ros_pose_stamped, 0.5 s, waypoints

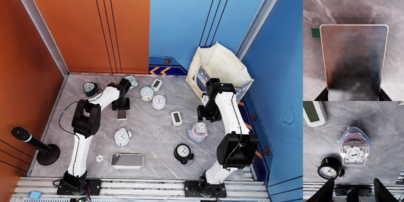R 294 -308 182, -2 0 -100, 1 -100 0, 58. L 451 149 18, 15 4 -99, 11 -99 -2, 58. Camera -139 -19 964, 57 -2 -82, 1 -100 3
right_pose: {position: {x: 0.2936, y: -0.3082, z: 0.1816}, orientation: {x: 1.000, y: 0.004, z: -0.008, w: 0.002}}
right_gripper: {position: 0.0582}
left_pose: {position: {x: 0.4512, y: 0.1488, z: 0.0184}, orientation: {x: -0.995, y: -0.053, z: -0.078, w: 0.014}}
left_gripper: {position: 0.0581}

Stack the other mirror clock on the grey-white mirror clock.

right_pose: {position: {x: 0.2935, y: -0.3082, z: 0.1816}, orientation: {x: 1.000, y: 0.004, z: -0.009, w: 0.002}}
right_gripper: {position: 0.0589}
left_pose: {position: {x: 0.4264, y: 0.1419, z: 0.0902}, orientation: {x: -0.996, y: 0.023, z: -0.082, w: 0.003}}
left_gripper: {position: 0.0170}
